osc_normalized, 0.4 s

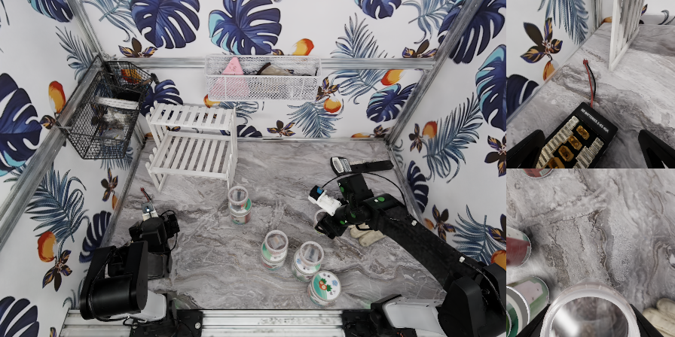R 275 -169 129, 31 33 -89, 75 -67 1, 70. L 312 405 59, 80 42 -43, 42 -90 -10, 94. Camera -118 61 892, 62 0 -78, 0 -100 0

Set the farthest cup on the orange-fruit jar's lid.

[-0.322, -0.149, 0.118, 0.004, -0.002, 0.028, -0.40, 0.000, 0.000, 0.000, 0.000, 0.000, 0.000, -0.99]
